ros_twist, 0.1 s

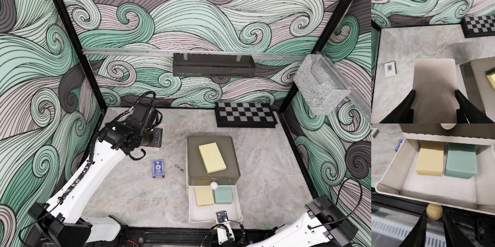R 20 -69 111, 70 19 -69, 24 -97 -1, 28. L 299 181 290, 62 -11 -78, -12 -99 5, 58. Camera -144 60 877, 66 -1 -75, 2 -100 2

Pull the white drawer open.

right_twist: {linear: {x: -0.027, y: 0.006, z: 0.007}, angular: {x: 0.00, y: 0.08, z: 0.01}}
right_gripper: {position: 0.023}
left_twist: {linear: {x: 0.000, y: 0.000, z: 0.000}, angular: {x: 0.00, y: 0.00, z: 0.00}}
left_gripper: {position: 0.053}
